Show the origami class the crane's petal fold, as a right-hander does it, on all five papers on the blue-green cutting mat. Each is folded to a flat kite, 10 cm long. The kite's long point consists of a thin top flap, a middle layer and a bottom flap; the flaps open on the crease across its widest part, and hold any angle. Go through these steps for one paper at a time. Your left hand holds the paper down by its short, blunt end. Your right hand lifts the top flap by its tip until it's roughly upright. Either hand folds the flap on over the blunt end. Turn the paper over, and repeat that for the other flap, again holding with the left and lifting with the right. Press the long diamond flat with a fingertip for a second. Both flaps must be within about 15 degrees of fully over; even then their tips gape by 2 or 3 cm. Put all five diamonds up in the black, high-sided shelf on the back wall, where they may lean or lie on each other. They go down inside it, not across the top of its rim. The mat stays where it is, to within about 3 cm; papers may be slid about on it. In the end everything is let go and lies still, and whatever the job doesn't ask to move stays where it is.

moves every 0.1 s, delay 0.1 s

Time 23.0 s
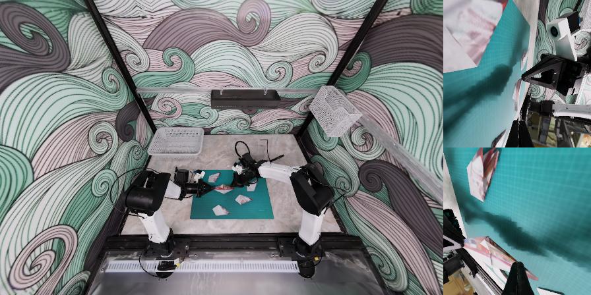C549 R519692337440579490579561511000 L489687330595528517526404508001

R537488504499494499500 L529485516508488504500
R534491510499490497500 L532492523509484504500
R528491514500488497500 L530499526508482505500
R528495518501487496500 L530505530508480505500
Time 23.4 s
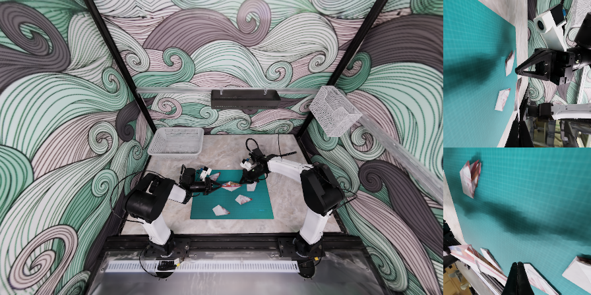C549 R532687341443582490580558514000 L501680331595525521526403498001

R531503515499487494500 L529507533508479504500
R531506512498488493500 L528506535509480504500
R522505507498490495500 L517504531507482503500
R518504504498491496500 L504502527505484503500
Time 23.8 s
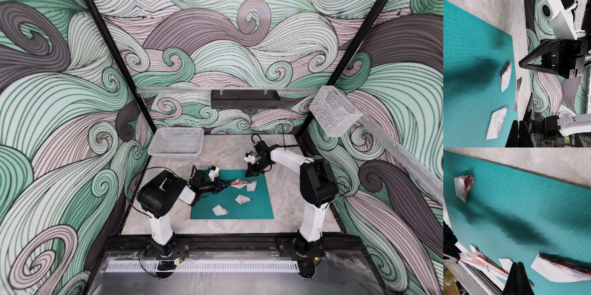C549 R542686349449585487582552524000 L512681334593524529527404493001

R515504503498492497500 L496504522502486503500
R514504506498494497500 L495507517500488504500
R513504507498495498500 L495508515500489504500
R511504505498496498500 L495508514500490504500
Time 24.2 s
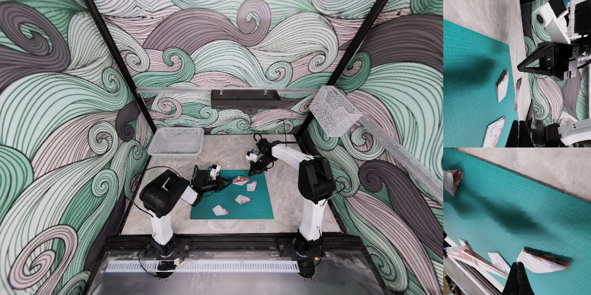C549 R547685352455588484582548530000 L514680337591523535527404491001

R508504504498496499500 L495508513500492504500
R507504503498497499500 L496507510499493503500
R507504504498498499500 L497506507499495503500
R507505505498498499500 L498506503499497502500
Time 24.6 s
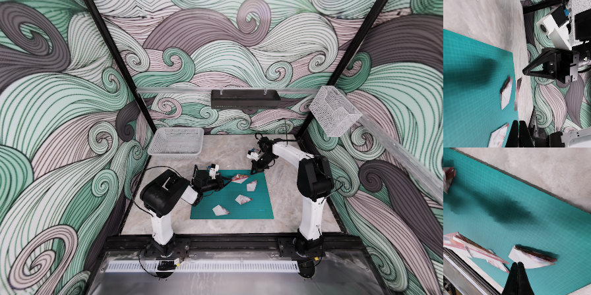C549 R550685354458589483582545534000 L513681340588524541529405492001

R505505504 L499504500
R503505503 L500502499521506509500
R501505500497500501500 L501501498542512518500
R499504500497500502500 L501500498560517525500
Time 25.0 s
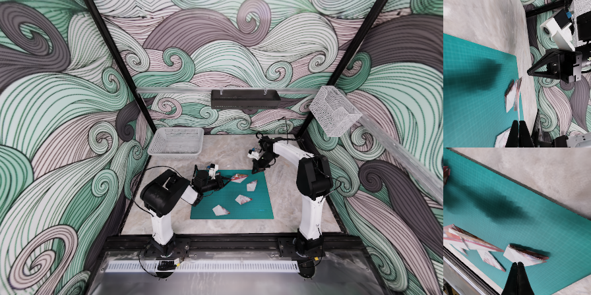C549 R552685355460590482583544535000 L512682341587525543534407485001

R499504501498500502500 L501500498569520529500
R498505501498501502500 L501499498575521530500
R498504501498501502500 L501499498577522531500
R497502500 L501498498578523531500
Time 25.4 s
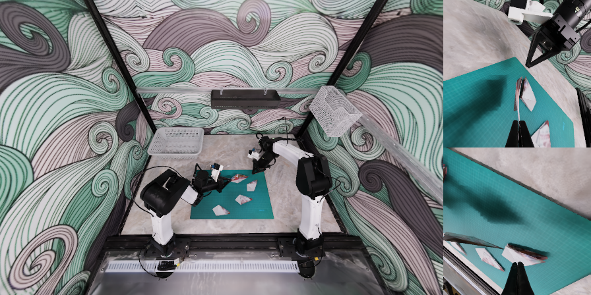C549 R552686355460590481583544535000 L511683343588524542548446431001

R497500501 L501497498579523532500
R497498501 L501497498580523532500
R497498501 L501497498579523532500
R498499500 L501497498579523531500
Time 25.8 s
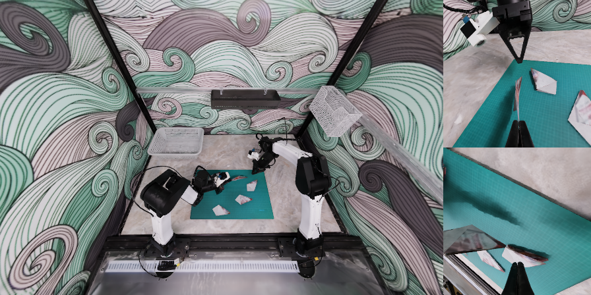C549 R552686355459589481582545535000 L511681344589523539534522409001

L501497498579523531500
L501497498579523531500
L501497498579523531500
L501497498557517522500
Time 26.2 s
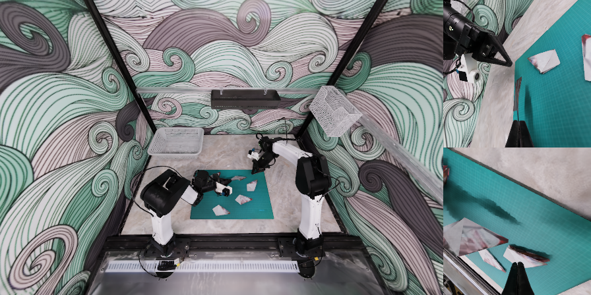C549 R551686355459589481582546534000 L511679345590525536499584446001

L501497498536511514500
L501497498519506506500
L501497498510504503500
L501497498505503501500
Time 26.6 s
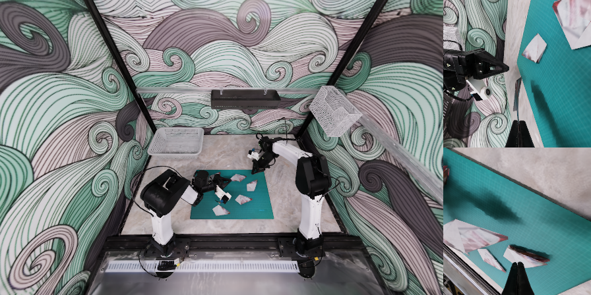C549 R551686355459589481582546534000 L512678345590526536479596481001

L501497498503502500500
L501497498
L501497498
L501497498
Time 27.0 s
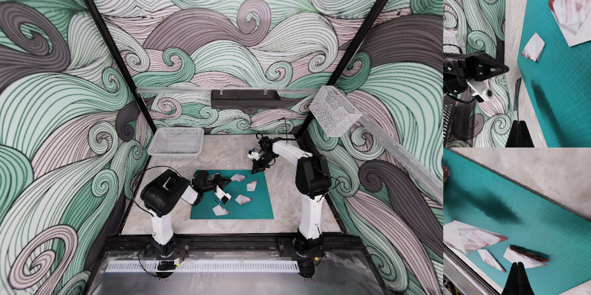C549 R551686355458589481582546534000 L512678344590527536478596484001

L501497498
L501498498
L501498499
hold
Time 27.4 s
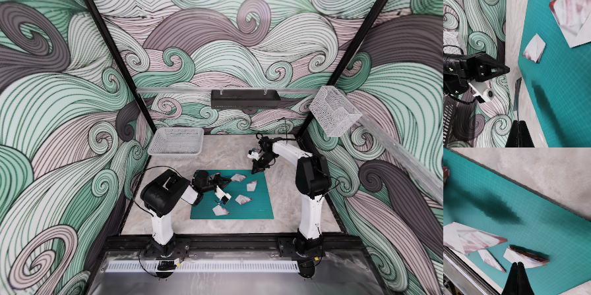C549 R551686355458589481582546534000 L512678344590526535478596485001

hold
hold
hold
R497509500 L500500500
R494518500500498500500 L500501500
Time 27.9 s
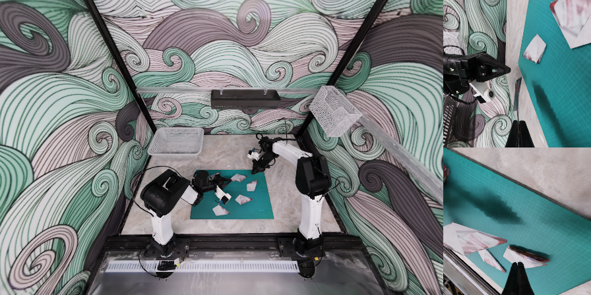C549 R551687355459589481582546534000 L512677344590526535478596485001

R492525500
R489530501 L500502500
R488523499 L500503499
R487513499 L500503499
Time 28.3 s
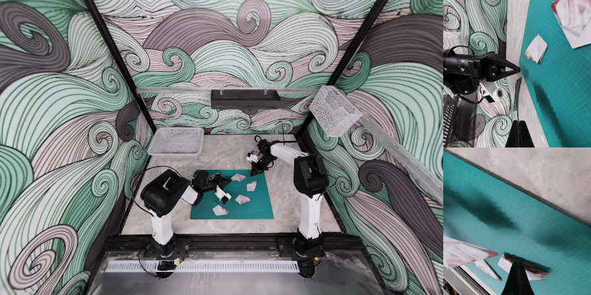C549 R550693355459589480582546534000 L512677344590525535479597485001

R486505499 L499504499
R484502497 L499504500
R483502494 L499505500
R482500494 L499505500
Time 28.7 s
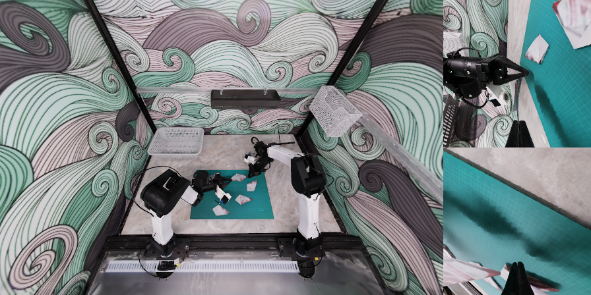C549 R547696353459589480582546535000 L512677344590525535479597485001

R487498497 L499504500
R491496500 L499504500
R491495500 L498509499
R492495500502498502500 L497514499
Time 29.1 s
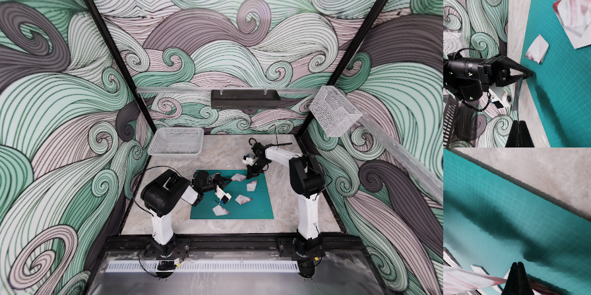C549 R545697352460589479583545534000 L512677344591524535479597486001

R491495499502498502500 L497517498
R491494499501498503500 L496517498
R490494498501498503500 L497515498
R491493499501498503500 L498512499
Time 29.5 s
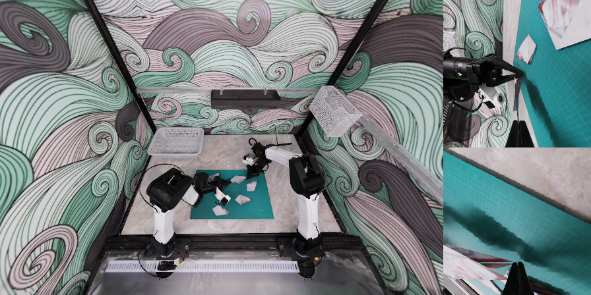C549 R545697353461590480583544534000 L511683343590527535478596483001

R499494503501498503500 L499504501
R506494507501498503500 L500501501
R510494509501498503500
R513494511
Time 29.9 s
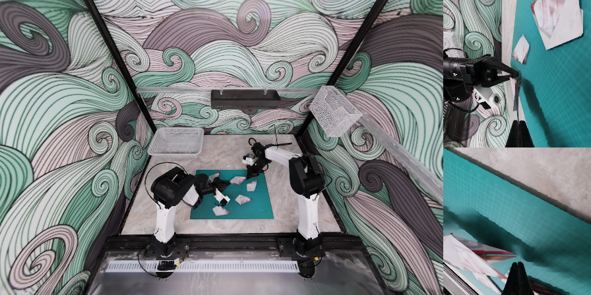C549 R545696353461590480582544535000 L511685343590526535479596484001

R516498511
R517501508
R520503507498501497500
R521502506498502496500
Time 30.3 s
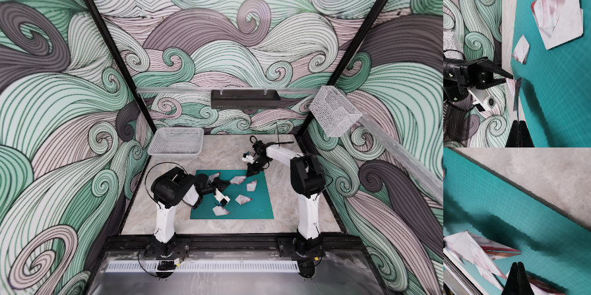C549 R544694355456588480579548538000 L511685343590525535479596484001

R521501506498502496500
R522502505498502496500
R521502505498502496500
R520504505498501496500
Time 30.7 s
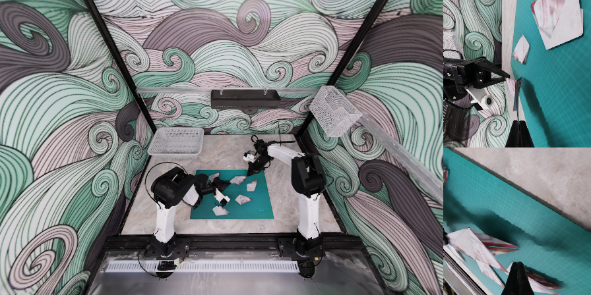C549 R546692355456588480579548538000 L511685343590525535479596484001

R518505505498501496500
R517506504498501496500
R517508503498502496500
R517508503498502495500
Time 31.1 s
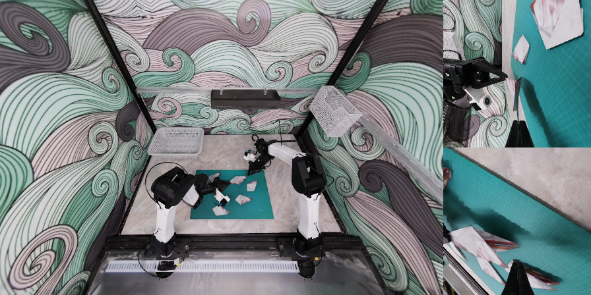C549 R546691356456588480579548538000 L511685343590525535479597485001

R515509503498502496500
R511508502499501496500
R507505501500500496500
R504502500
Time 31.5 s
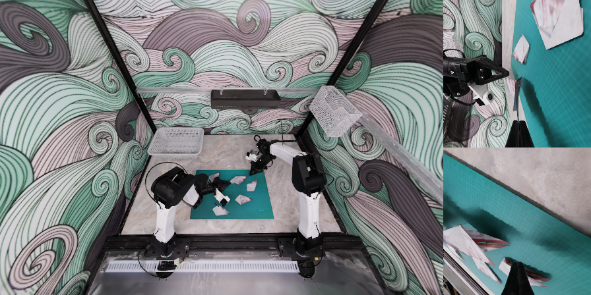C549 R550693356457588479581548536000 L511684343590525535479597485001

hold
hold
hold
hold
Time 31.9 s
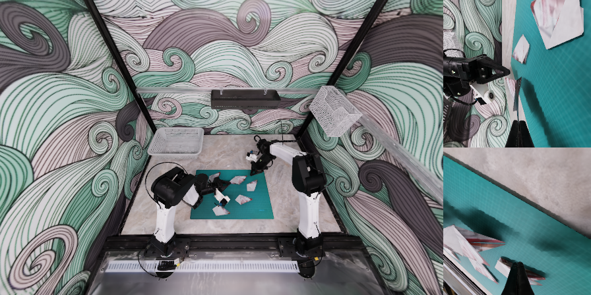C549 R551693357459589479582545536000 L511684343590525535479597485001

hold
hold
L500501500500500500519
L500501500500500500519
L500501500500500500513
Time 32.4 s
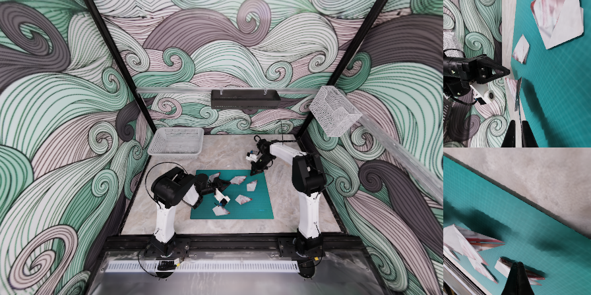C549 R551693357460589479582545536000 L511685343590525535479596485012

hold
hold
hold
L495501498497500507500
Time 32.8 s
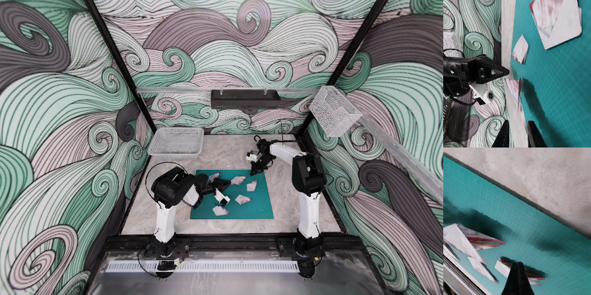C549 R551693357460589479582545536000 L511685343590526535479596484019

L489503496494500514500
L484502494492500519500
L482501493492500522500
L472506490493499518500
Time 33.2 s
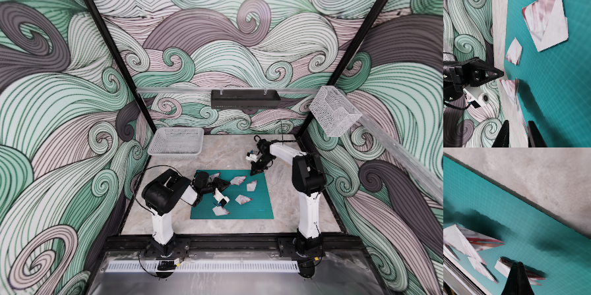C549 R551693357460589479582545536000 L510683342588536532468593482019

L462510485493499513500
L460501482494499509500
L466489480495500505500
L482485484478491494500
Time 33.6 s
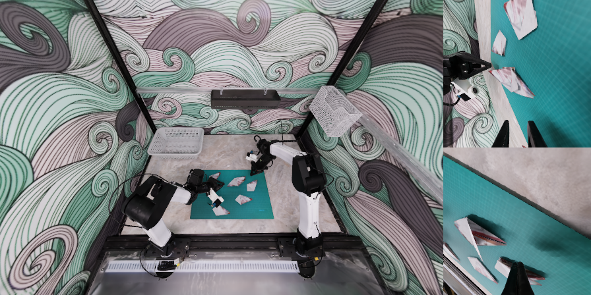C549 R551693357460589479582545536000 L500683340582548532458588476019

L491492487459480484500
L495505488441470478500
L496506490433464474500
L497503492430461472500
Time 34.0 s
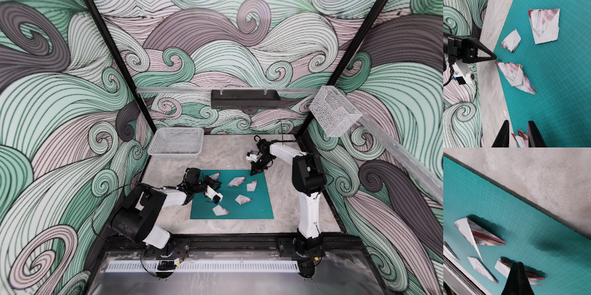C549 R551693357460589480582545536000 L497680339582547532477579444019

L497502493428459471500
L497501494428459471500
L497501494427458471500
L498500495428458470500
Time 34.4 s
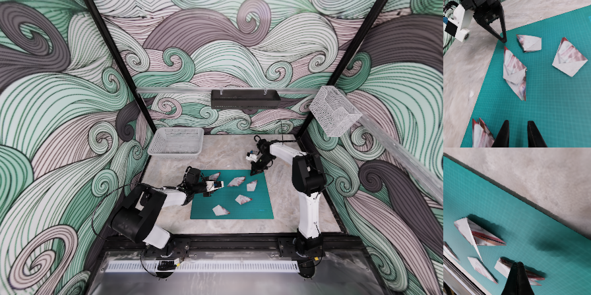C549 R551693357460589480582545536000 L496683338582547534523528407019

L498499496428458470500
L498498496428458470500
L498498496429458470500
R498500500498500504500 L498499497429457471500
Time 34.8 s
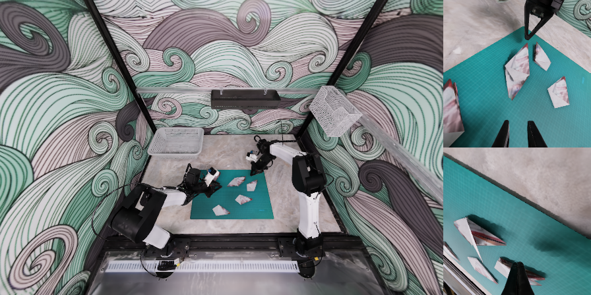C549 R551693357460589480582545536000 L496685335580547536557458429019

R497500499497500508500 L497499497429457471500
R495500499495500511500 L510502504444465480495
R496502498494500512500 L524506510459474489495
R497504498495500510500 L523505512475483496491
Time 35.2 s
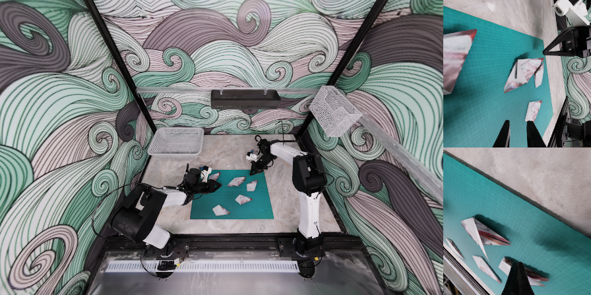C549 R550692357454586479579551535000 L498685334578551536557418492016

R496507497494499510500 L525505514483487499492
R495510496493499509500 L520506515487488502494
R496511495493499509500 L521508516489489503495
R497511496494499507500 L514505511492492503500
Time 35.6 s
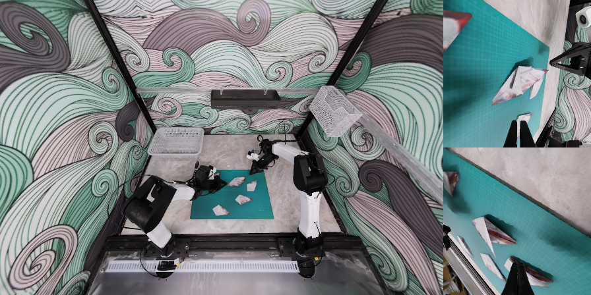C549 R549691357446581478574558533000 L507687337575556535555417514002

R498510497495499505500 L510505509494492503500
R499510496495499503500 L508505509494493503500
R499511496495499502500 L510505508495494503500
R500512496495499501500 L510504507495495502500
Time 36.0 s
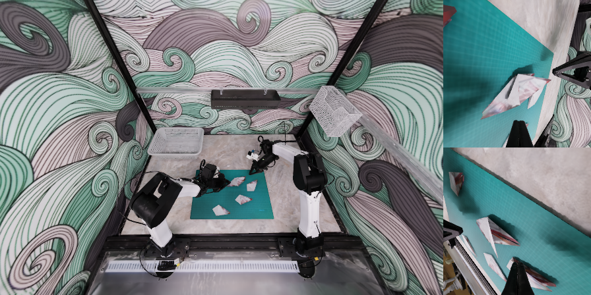C549 R548691356443579477572561532000 L512688339573560534555420522000

R500510497496499501500 L508503506496495502500
R501504500 L507503506496495502500
R500498502 L507503506497496502500
R500497502 L507502506497496502500
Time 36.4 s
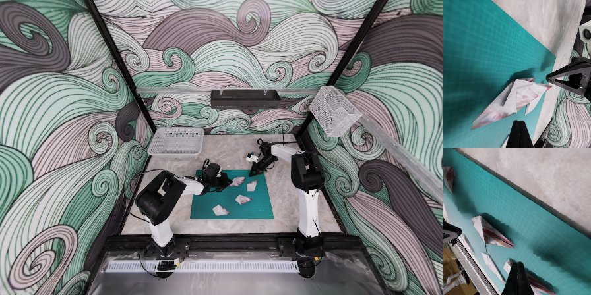C549 R548695355443577473571563530000 L515689341571562534555421527000

L505502505498496502500
L502501503499497502500
L500501502
L500501502
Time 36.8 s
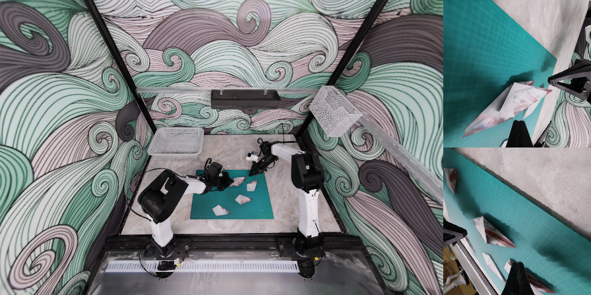C549 R548694356442577473571564531000 L517689342570563534555422530000

L500500502
L500500502
L500499502
L500499502
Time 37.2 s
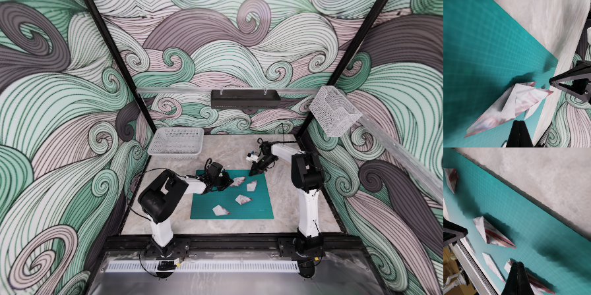C549 R548694356442577473571564531000 L517689342569564534556423531000

hold
hold
hold
hold
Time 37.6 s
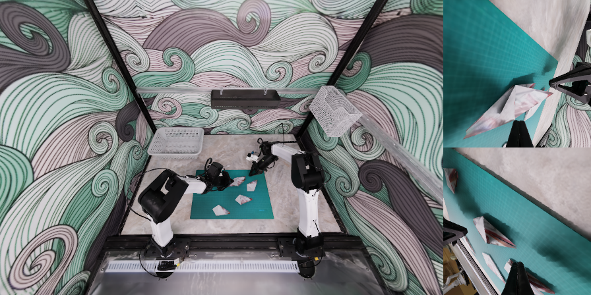C549 R548694356442577473571564531000 L517689342569564535556423531000

R499502498500501499500 L500502500
R497505497500502499500 L500505500500502500500
R496506497500503499500 L500508500
R496504501502504500500 L500510500500503499500
R495500503503503500500 L501510500501503499500
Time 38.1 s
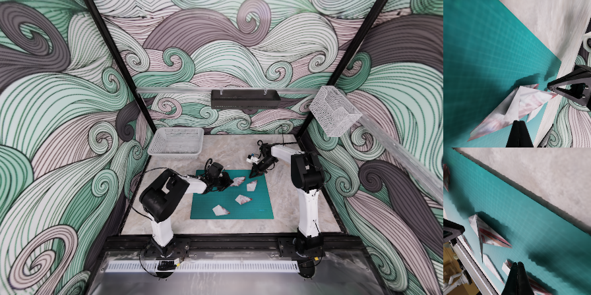C549 R549697353443577472572564527000 L516691342568565534557424532000

R494497504504503501500 L502510501502503498500
R494494506505502501500 L502510501503503498500
R494492506505501501500 L501511501502502498500
R490491504504501501500 L499511499
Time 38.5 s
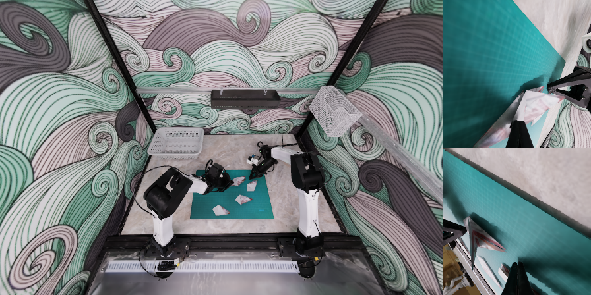C549 R549699353442577473573564525000 L517694342569564534556423531000

R486491502504500501500 L497510497
R481489500504500501500 L495510496
R479489498504500501500 L495510495
R480481499504501501500 L495510495
